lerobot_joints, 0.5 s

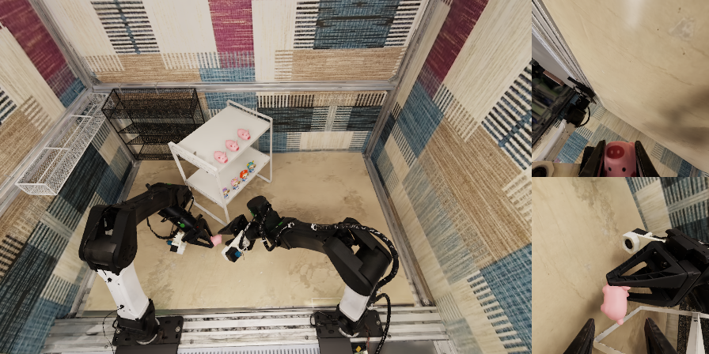R joints 45 99 53 10 -37 -88, 248 76 129, 4 88 -48, 47 40 79, 46. L joints -12 109 72 -72 46 -107, 247 131 99, -37 -67 -64, 85 3 -53, 24. Camera -117 -60 898, 63 -1 -78, -3 -100 -1
{"right_j1.pos": 44.7, "right_j2.pos": 99.1, "right_j3.pos": 52.9, "right_j4.pos": 10.0, "right_j5.pos": -36.5, "right_j6.pos": -87.9, "right_grip.pos": 49, "left_j1.pos": -11.9, "left_j2.pos": 108.5, "left_j3.pos": 71.9, "left_j4.pos": -72.1, "left_j5.pos": 46.5, "left_j6.pos": -107.2, "left_grip.pos": 25}

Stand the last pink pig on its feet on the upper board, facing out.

{"right_j1.pos": 44.2, "right_j2.pos": 106.9, "right_j3.pos": 54.2, "right_j4.pos": 19.0, "right_j5.pos": -43.9, "right_j6.pos": -86.6, "right_grip.pos": 47, "left_j1.pos": -12.0, "left_j2.pos": 108.2, "left_j3.pos": 71.9, "left_j4.pos": -72.0, "left_j5.pos": 46.3, "left_j6.pos": -107.3, "left_grip.pos": 19}
